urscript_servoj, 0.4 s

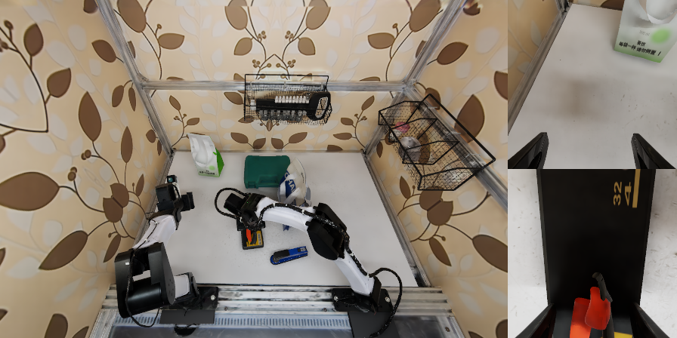R joints 59 133 108 -57 12 51, 273 94 42, 24 3 -97, 13 -99 1, 68. L joints 14 76 37 -3 3 2, 353 394 121, 73 15 -67, 20 -98 0, 80. Camera -117 71 888, 64 1 -77, 1 -100 -1
servoj([1.0337, 2.3200, 1.8928, -1.0015, 0.2017, 0.8947]) # right
rq_move(71) # right
servoj([0.2485, 1.3214, 0.6435, -0.0514, 0.0487, 0.0359]) # left
rq_move(39) # left

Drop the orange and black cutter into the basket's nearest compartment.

servoj([1.0341, 2.3255, 1.9058, -1.0106, 0.2034, 0.8880]) # right
rq_move(101) # right
rq_move(38) # left
